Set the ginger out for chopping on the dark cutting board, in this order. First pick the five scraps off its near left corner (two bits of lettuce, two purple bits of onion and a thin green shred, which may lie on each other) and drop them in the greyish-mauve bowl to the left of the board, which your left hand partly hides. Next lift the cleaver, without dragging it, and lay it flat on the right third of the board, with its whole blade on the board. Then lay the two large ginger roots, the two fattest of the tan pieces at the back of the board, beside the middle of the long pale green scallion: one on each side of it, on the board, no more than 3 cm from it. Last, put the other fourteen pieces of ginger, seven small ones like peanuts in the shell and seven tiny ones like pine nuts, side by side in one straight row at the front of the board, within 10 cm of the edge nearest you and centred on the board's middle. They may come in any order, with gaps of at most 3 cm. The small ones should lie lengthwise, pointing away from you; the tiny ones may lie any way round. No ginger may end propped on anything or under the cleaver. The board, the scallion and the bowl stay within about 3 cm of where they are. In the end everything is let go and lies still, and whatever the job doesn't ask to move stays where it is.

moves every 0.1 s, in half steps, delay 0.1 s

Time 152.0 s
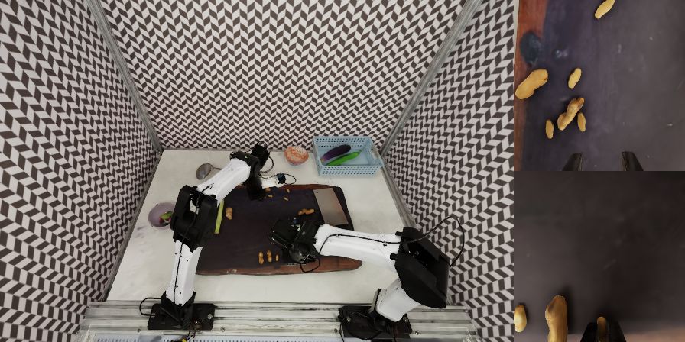C551 R536708317496598517600502507008 L502694376526596508524502403027

R498506507504506502493 L527522526499528496500
R498502507504506502493 L517522512497522497500
R497498506 L514522509497520497500
R500498506 L511522509497520497500
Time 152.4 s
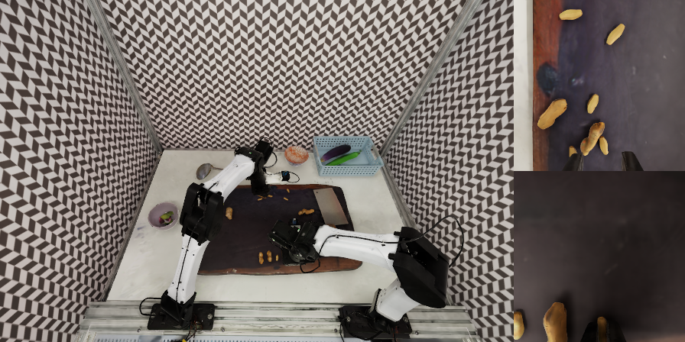C551 R536709317496598518600503507008 L506694382528596508513504401027

R500498506 L515520513499520496500
R500498506 L514524512497518497500
R500498506 L514524512496518496500
R500498506 L514524512496518496500
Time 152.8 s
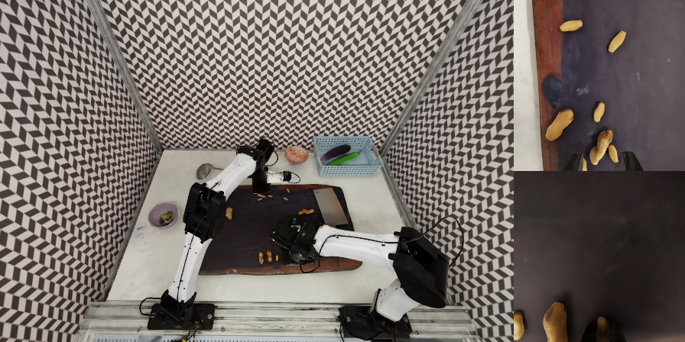C551 R536709317496598518600503506008 L508695384529595508506506400027

R500498506 L510522507496516496500
R500498506 L506522500494510497500
R500498506 L501520499494508497500
R500498506 L501518499494506497500
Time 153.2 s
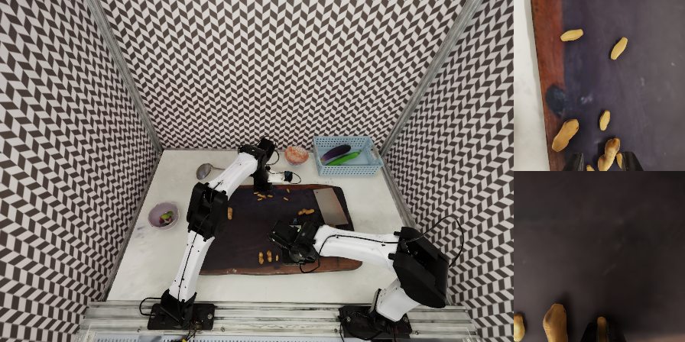C551 R536709317496598518600503504008 L509695385530595506500507400027

R500498506 L501518501494504497500
R500498506 L503518500494504497500
R498498504 L503518500
R500498503 L501512499
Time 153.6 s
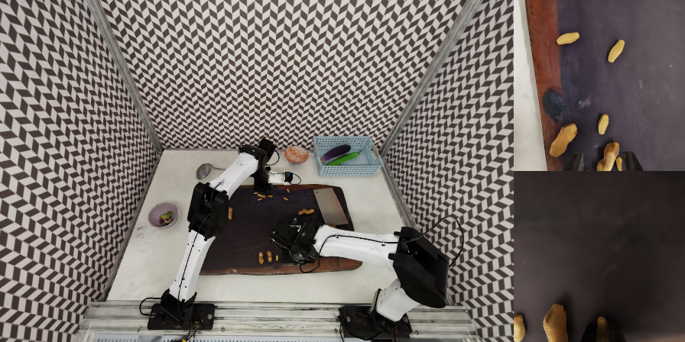C551 R536709317496598518600503504008 L510697385531595505498505400027

R500498503
R501498504
L497498503
L497498503
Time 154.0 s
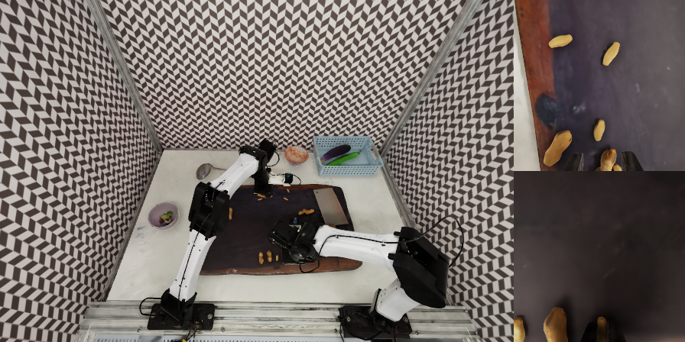C551 R536709318496598520600503504008 L511698385532595503497504400027

L497498503
R499498496
R499498496
R499498496
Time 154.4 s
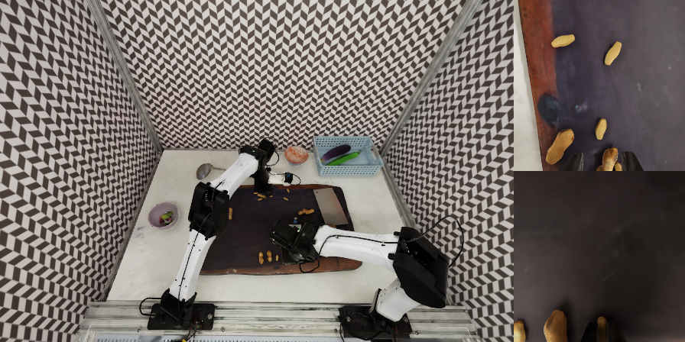C551 R536709319496598521600503504008 L510697385532595503497504400027

R497498497
R497498497
R497498497
R497498497
R497498497
R497498497
R497498497
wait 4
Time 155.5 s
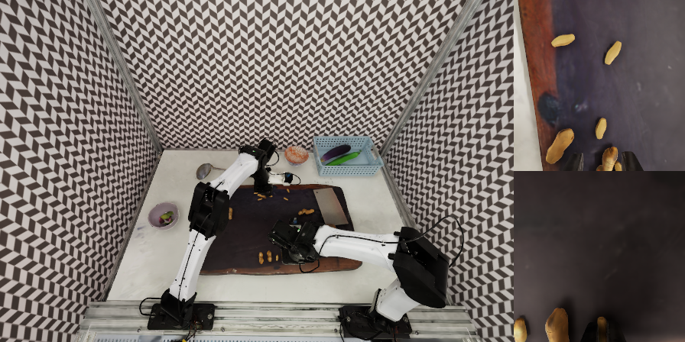C551 R536709318496598519600503504008 L510697385532595503497504400027

hold
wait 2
R500498503500500500514 L504508502
R500498503500500500509 L510516505
R500498503500500500506 L513522505
